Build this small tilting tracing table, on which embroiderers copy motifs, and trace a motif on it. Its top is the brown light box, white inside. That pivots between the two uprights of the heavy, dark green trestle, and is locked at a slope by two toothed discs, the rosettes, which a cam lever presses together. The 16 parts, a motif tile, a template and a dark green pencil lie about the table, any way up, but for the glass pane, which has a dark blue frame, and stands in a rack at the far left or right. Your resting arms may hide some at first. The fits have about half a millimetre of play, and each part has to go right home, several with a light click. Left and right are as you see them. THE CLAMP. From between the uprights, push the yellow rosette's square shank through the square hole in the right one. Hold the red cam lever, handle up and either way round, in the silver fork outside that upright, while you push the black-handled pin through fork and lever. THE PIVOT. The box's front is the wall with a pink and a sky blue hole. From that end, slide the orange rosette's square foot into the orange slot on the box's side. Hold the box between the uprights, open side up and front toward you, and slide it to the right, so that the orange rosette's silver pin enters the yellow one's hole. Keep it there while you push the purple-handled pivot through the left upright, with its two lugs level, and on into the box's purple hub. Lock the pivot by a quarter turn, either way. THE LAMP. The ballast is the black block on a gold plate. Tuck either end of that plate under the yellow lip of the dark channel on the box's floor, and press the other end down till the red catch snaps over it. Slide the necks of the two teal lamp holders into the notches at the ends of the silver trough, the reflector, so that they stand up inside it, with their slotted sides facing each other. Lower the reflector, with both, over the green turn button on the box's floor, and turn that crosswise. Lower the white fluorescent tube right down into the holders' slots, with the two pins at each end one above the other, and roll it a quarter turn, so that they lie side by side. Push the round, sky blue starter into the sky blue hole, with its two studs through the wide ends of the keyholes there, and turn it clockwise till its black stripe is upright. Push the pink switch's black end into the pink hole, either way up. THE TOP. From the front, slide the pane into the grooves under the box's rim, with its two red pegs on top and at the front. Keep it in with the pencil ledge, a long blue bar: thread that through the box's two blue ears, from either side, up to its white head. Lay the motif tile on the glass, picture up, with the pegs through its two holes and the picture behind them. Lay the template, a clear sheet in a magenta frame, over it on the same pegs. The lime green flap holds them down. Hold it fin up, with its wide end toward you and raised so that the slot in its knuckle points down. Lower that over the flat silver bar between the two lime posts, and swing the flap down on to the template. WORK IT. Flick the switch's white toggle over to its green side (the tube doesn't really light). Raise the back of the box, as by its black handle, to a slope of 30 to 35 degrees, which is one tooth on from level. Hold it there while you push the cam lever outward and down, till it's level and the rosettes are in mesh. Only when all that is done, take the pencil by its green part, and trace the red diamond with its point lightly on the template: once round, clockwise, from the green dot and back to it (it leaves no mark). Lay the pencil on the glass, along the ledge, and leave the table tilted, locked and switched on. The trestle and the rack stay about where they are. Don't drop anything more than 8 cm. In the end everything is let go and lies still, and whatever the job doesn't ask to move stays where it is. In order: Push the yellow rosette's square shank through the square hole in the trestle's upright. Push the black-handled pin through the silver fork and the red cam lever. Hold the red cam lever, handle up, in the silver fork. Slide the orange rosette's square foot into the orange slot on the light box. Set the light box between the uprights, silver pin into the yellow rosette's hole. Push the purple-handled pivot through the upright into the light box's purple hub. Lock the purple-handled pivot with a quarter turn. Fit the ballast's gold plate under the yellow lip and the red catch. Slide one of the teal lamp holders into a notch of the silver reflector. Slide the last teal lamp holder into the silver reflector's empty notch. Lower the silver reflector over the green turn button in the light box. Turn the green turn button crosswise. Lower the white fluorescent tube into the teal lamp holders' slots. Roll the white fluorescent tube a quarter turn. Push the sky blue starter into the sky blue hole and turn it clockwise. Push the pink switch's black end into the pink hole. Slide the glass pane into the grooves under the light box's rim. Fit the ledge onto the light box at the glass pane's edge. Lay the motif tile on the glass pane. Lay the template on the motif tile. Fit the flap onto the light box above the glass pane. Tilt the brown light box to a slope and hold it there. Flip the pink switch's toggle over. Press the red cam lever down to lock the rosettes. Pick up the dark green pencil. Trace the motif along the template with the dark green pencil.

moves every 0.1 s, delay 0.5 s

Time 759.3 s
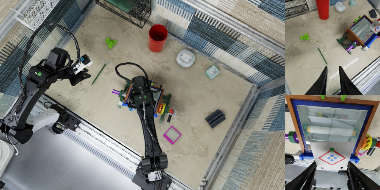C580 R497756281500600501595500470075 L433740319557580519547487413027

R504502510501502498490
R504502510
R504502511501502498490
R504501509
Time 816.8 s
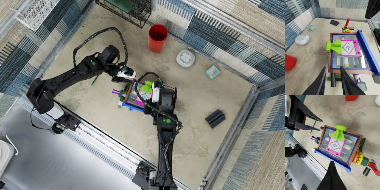C580 R503745283473587541595532496000 L485756315576560474467500406033

R503521489509521482500 L488528499498499510500
R506516491508517486500 L489526498496499509500
R507515492511516486500 L490525497496499508500
R511515494514516485500 L490525497495498508500
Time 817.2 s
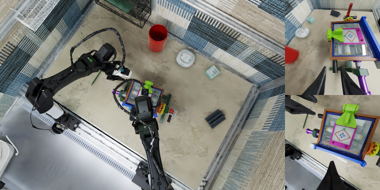C580 R492751275486592537597520489000 L480760318571566477466504406033

R512511494512513487500 L491525497495498508500
R511511498513511489500 L492522498496498507500
R513508504514511490500 L494516499497499505500
R514511502514510490500 L496508500498499503500
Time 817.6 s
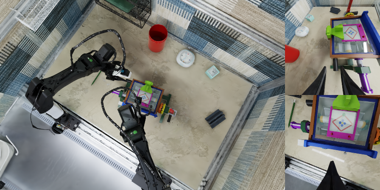C580 R489761270506592540597505475000 L479761319570568479465506406033

R510509502512507491500 L498502501
R509502504511506493500
R509499507509505495500
R509500508507504496500
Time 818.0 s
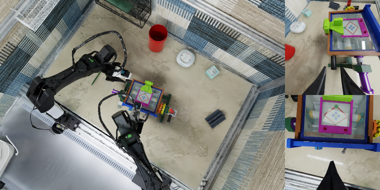C580 R490767267518588544595496468000 L477766318566571477466502406033

R509503507505502497500
R510506506504502496500
R510507506503502496500
R511508506502502496500
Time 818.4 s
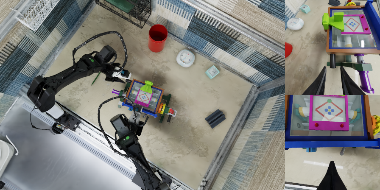C580 R492771267526583549592493462000 L476767318565572477467500406033

R510507505502501495500
R509505502501501495500
R508503501501500495500
R508502500501500495500
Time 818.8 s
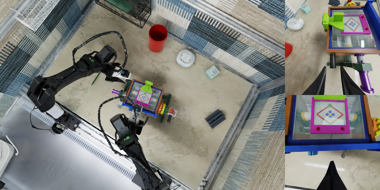C580 R492772268525582551592495462000 L476767318565572477467500406033

R508502500501500495500
R508502500501501495500
R508501500501501496500
R506500501501501497500
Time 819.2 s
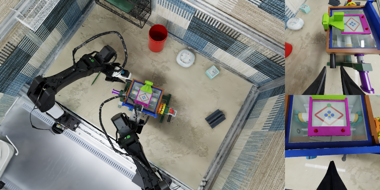C580 R492773270526582552592496461000 L476767318565572477467500406033

R504500500
hold
hold
hold
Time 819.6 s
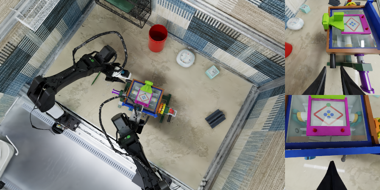C580 R493774270527581552592494461000 L476767318565572477467500406033

hold
hold
hold
hold
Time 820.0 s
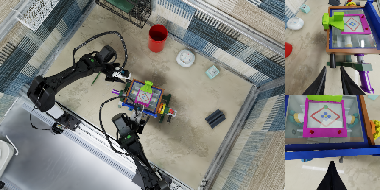C580 R495774270530580552591492460000 L476767318565572477467500406033

hold
L505503500
L509506500500499499500
L510505500
L510505499
L509505497
L508506496
L507508495
L506509496
L506511495
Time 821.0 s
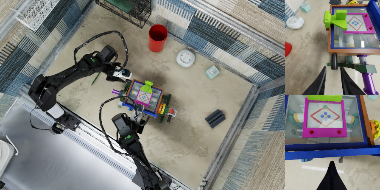C580 R495774270530580552591492460000 L478768319566572477468499405033

L506511495
L504510496
L503507498
L502505499
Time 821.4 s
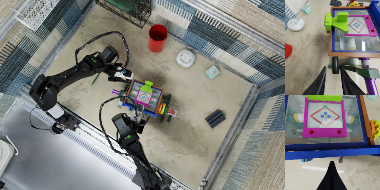C580 R495774270530580552591492460000 L480769319567571477468500405033

L501505498
L501505498
L501505498
L501504498
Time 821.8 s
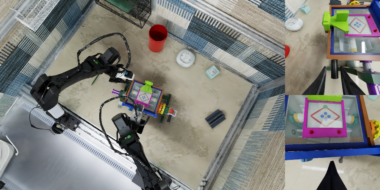C580 R495774270530580552591492460000 L481771318567571477468499405033

L501503499
hold
hold
hold
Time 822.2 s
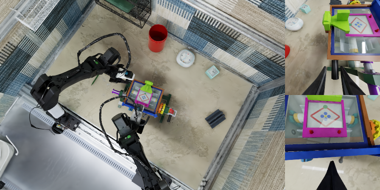C580 R495774270530580552591492460000 L481771318567571477468500405033

L500500500499501500467
L499500500499501500467
L500500501500501500485
L501500501500500500485
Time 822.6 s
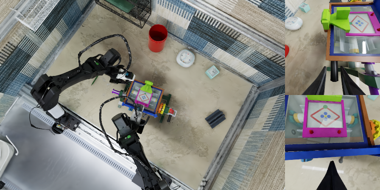C580 R495774270530580552591492460000 L481772317566572478468500405033

L501499500500500500485
hold
hold
hold
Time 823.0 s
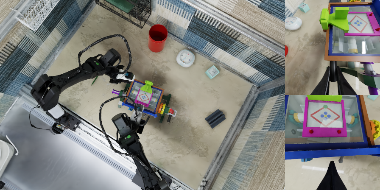C580 R495774270530580552591492460000 L481772317566572477467500405016

hold
R503503502
R505505504
R509505503
R510503502
R511501500
R510498500
R511496500
R512497500502499500500
R510497500
R509498501
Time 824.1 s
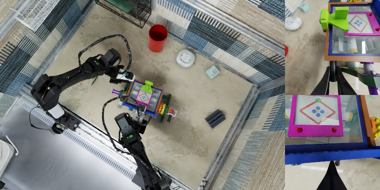C580 R498777269530581550591491460000 L481772317566572477467500406016

R508498501
R510498501
R510497500
R510497500
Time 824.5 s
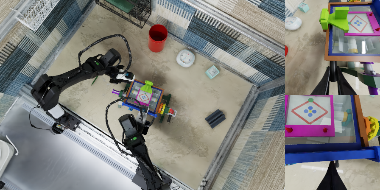C580 R501776268529581551592493460000 L481772317566572477467500406016

R506498501
R505498502
R504498502
R504498502
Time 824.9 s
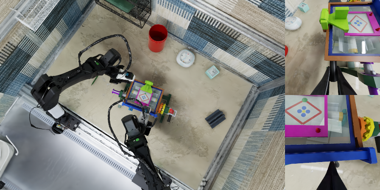C580 R503776267529581552592493461000 L481772317566572477467500406016

R504498502
R504498502
R504498502
R504498502
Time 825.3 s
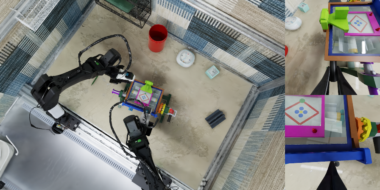C580 R504776267528581552592493462000 L481772317566572477467500406016

R503498502
R503498502
R503499502
R503499502
R503498501
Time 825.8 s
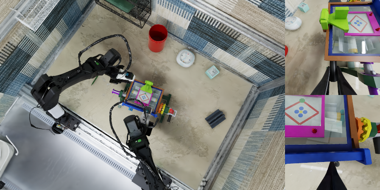C580 R504776267527581552592493462000 L481772317566572477467500406016

R502499501
R502499501
R502499501
R502499501
R502499501
R502499501
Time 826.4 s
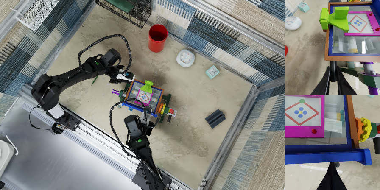C580 R504776267527581552592493462000 L481772317566572477467499405016

R502499501
R502499501
R502499500
R502499500
R502499500
R502499500
R502499500
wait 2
R496493497500501499514
R492487494500501499506
R484475491499501498500
R478465488497501499500
R475469488496499501500
R482474492488498500500
R492478495480498497500
R492486496481497499500
R501492499478496498500 L500497502504500499490
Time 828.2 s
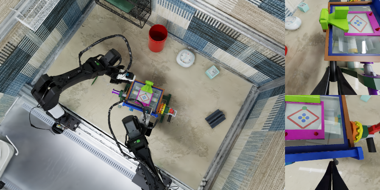C580 R505771267533578553590490459003 L482772317566572477468499405016

R510497498473495497500 L501495504508500497490
R517498505469495498500 L501492504511500496490
R518499507469494500500 L500490504514500495490
R507506498473492504500 L500490504513500495490
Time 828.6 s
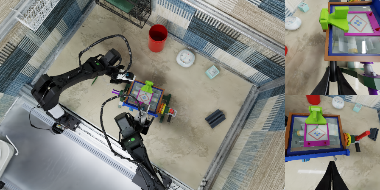C580 R502758270538576552589485456003 L482772317566572477467499405016

R506514495473491506500 L500489504513499495490
R508518495473491508500 L500490504514499495490
R505518499475492510500 L500489504513499495490
R503526499479493511500 L500488504514499495490
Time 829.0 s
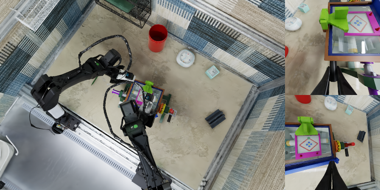C580 R512751276548579538584471454003 L482772317566572478467502406016

R496531497483492512500 L500489504514499495490
R490532496486493512500 L499489504513499495490
R485534497489493513500 L499488504514499494490
R483535499491494513500 L499487504515499494490
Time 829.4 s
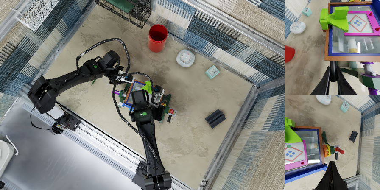C580 R523750279553582523582459460003 L482770316568571484467511406016

R480531499492494513500 L499488504514499495490
R477525500494495513500 L500488503515499495490
R475520500494495513500 L500486503516499494490
R474520499494495513500 L499485502518499493490
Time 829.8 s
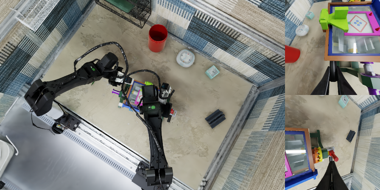C580 R531754279553583514582454465003 L481768316571570490468519407016

R475519498493495513500 L500485502518499493490
R475519498493495513500 L499486501517499493490
R477518497494496512500 L499487499516499494490
R480513497496497510500 L499489498514499495490
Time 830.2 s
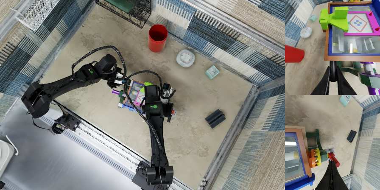C580 R533757279553584514582453466003 L481767316573569495468527409016

R483508497497498509500 L498490498512500495490
R487505497498498507500 L499492499509500496490
R492504498499499505500 L499494499507500497490
R496502499 L499495500505500498490
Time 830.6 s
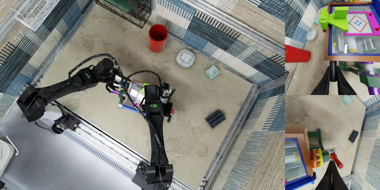C580 R531760279550586512584456469003 L481764315576565505470541414016

R498501500 L499495500505500498490
L499495500505500498490
L499495500505500498490
L499496500504500498490
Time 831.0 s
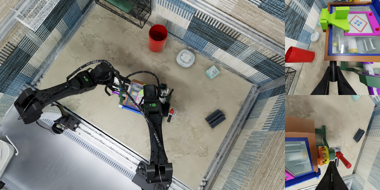C580 R527762279544589511587461471003 L480763314577563509471547416016

L499497500503500499490
L499498501
R501498500 L500498501
R501498500
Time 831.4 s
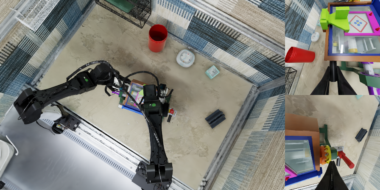C580 R527762279542590511588462472003 L480762314577562509471548417016

R501498501
R501498501
R501498501
R501498501
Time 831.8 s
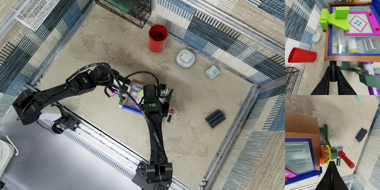C580 R527762279542590511588462472003 L480762314578561511472551419016

R501498501
R501498500
R501498500
R506497499
R511496498500499499500
R516495496
R519494495
R521493494
R520492495
R520494495
R519495495
R519497495
R518498495
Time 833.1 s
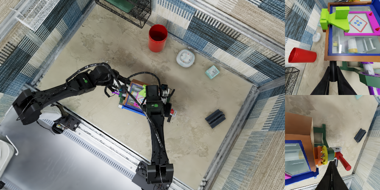C580 R531762278543590511588461473003 L480762314578561511472551419016

R518500495
R517501495
R518503495502499502500
R519504495
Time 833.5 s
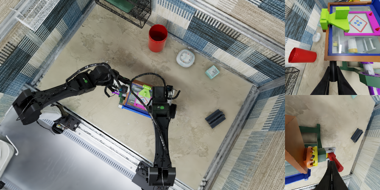C580 R536761276544589510588460473003 L480762314578561511472551419016

R519506495
R518508495
R517509495
R516510496
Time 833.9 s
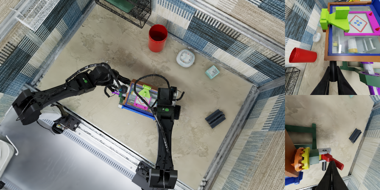C580 R540762275543589511588460474003 L480761314578561512472552419016

R514510496
R513510496501501500500
R510509495
R509507496
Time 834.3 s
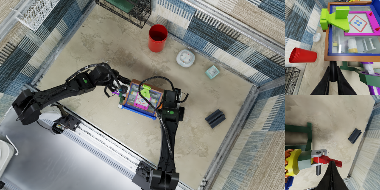C580 R545764273543590511589461474003 L480761314578561512472552419016

R509509496
R509510495
R508512494499502502500
R507512493498502502500
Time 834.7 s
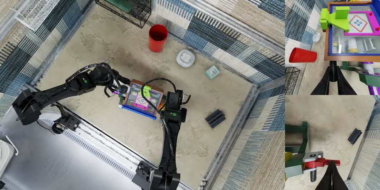C580 R548767272543589512588461475003 L480762314578562512471551419016

R506509494498502502500
R503506496
R502504499
R501504499
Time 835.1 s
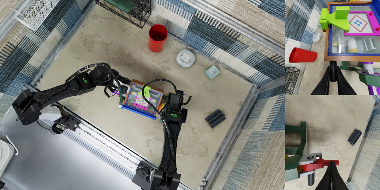C580 R549768272544589513588461474003 L480762314578562512471551419016

R501504499
R501504499
R501504499
R500504499
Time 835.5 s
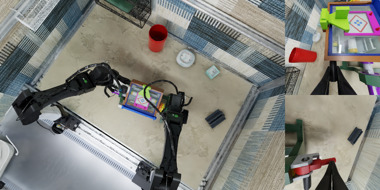C580 R551770271544589511588460474003 L480762314578562512471551419016

R499503500
R499503501
R499502501
hold
hold
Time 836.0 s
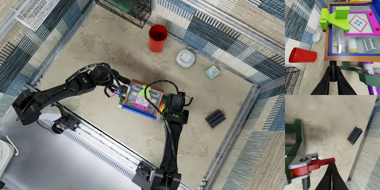C580 R551770270543589511588461473003 L480762314578562512471551419016

hold
hold
hold
hold
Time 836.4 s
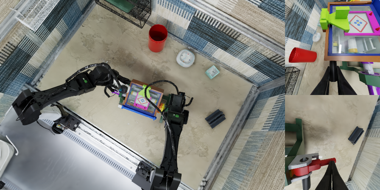C580 R551771270542590511588462473003 L480762314578562512471551419016

hold
L500500500500500499516
L500500500500500499516
L500500500500500499514
L496506497
L496506496
L496506496
L496506497
L496505497
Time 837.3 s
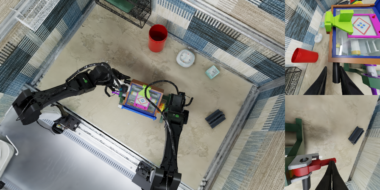C580 R551771270542590511588462473003 L481760315579559513474552419030

L496505497
L497505496
L497505497
L497505497
L496505498
L497505497
L497504497
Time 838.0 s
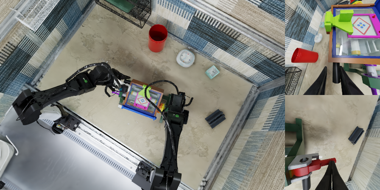C580 R551771270542590511588462473003 L481760315579559513473553419030

L498502498
L498501499
L498501499
L499501498
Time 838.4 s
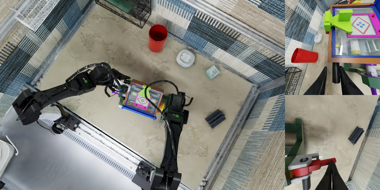C580 R551771270542590511588462473003 L481761315579560512473553419030

hold
hold
hold
hold
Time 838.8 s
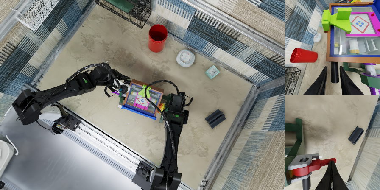C580 R551771270542590511588462473003 L481761315579560512473552419030

hold
hold
hold
R498490500 L495492497
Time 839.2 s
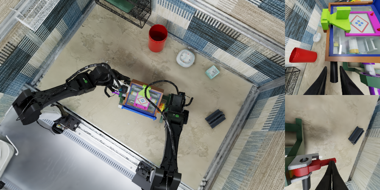C580 R551771270542590511588462473003 L480761314578561512472552419030

R496480499 L489485495
R490471503503503505500 L482477494498498501500
R484466505506506510500 L477475494496496502500
R485475502504506509500 L483484497496496503500
R488488497501504506500 L491491501496496502500
R491498492498503504500 L498496504497497502500
R493500493498502503500 L501497505498498501500
R494497495 L502495506
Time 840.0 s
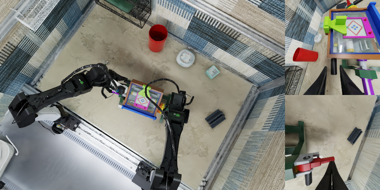C580 R550766272541590512589464472003 L477757312579560512473552419030

R495496496 L503494507
R496496497 L503495506
R498495499 L502499504
R499495500 L502502502
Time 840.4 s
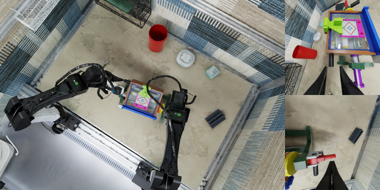C580 R548762273536592513589470467003 L473755310577563511473548417030

R500495500 L501503501
R500496500
R500496500
R500496500
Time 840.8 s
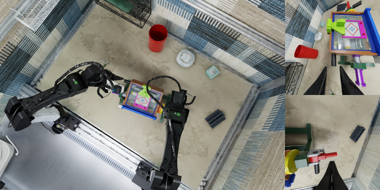C580 R547763272535593511590471467003 L473753312577562513474549417030

R500496500
R500497500
R500498500
hold
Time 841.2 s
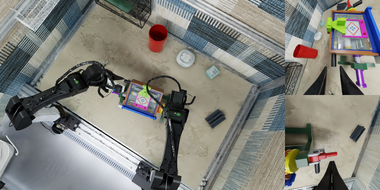C580 R547763272535593511590471467003 L474754312577563512474548416030

hold
R494497506502503506500 L494500504496494502500
R486493512505507512500 L488501509491489504500
R481491516507511518500 L483503515487484507500
R477497516505513522500 L481507517485480508500
